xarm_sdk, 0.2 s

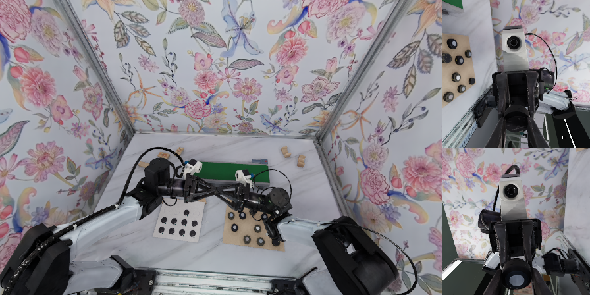R 247 -12 238, 16 98 14, -5 14 -99, 30. L 249 18 242, 5 -99 -16, -1 -16 99, 24. Camera -44 -36 809, 65 4 -76, 6 -100 -1
right.set_servo_cartesian([247.0, -11.5, 238.1, -82.2, 4.0, -8.7])
right.set_gripper_position(267)
left.set_servo_cartesian([249.3, 18.2, 242.4, 99.1, -0.9, 2.9])
left.set_gripper_position(213)

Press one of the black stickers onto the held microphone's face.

right.set_servo_cartesian([242.6, -9.5, 238.9, -82.1, 3.6, -7.2])
right.set_gripper_position(202)
left.set_servo_cartesian([244.7, 18.1, 242.9, 99.5, -0.5, 1.9])
left.set_gripper_position(394)
